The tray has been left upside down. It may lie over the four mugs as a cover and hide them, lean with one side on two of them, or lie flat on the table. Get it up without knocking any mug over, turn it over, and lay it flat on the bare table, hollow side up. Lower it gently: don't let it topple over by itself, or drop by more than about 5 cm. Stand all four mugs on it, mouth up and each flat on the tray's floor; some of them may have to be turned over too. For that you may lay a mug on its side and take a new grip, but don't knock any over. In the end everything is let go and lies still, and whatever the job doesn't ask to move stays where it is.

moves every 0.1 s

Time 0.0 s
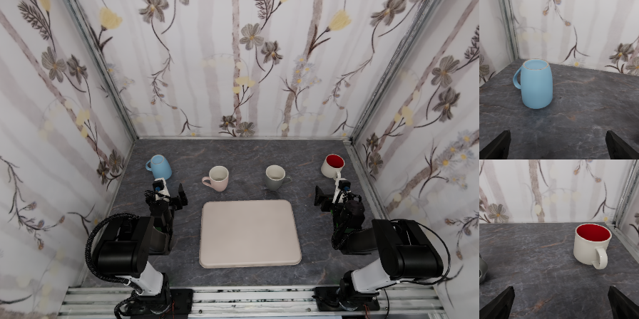C551 R592697376499519598600502500094 L433698377487519597598491515094

R495502498497498501500 L504501498497502499500
R490503497494497502500 L508503496495503498500
R483505494489495504500 L514504493491506497500
R476506493485493506500 L520505492488508496500
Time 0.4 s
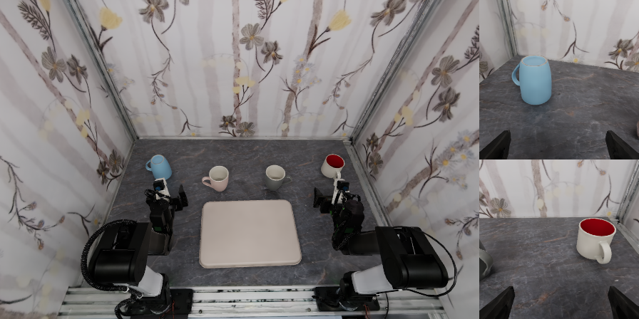C551 R589698375497525597600503503094 L434698376489524596599491514094

R471509492481491507500 L526510490484510495500
R469513492477491508500 L529514489480511494500
R467517490474491508500 L530515489478512494500
R466520487472491508500 L530516488477512493500
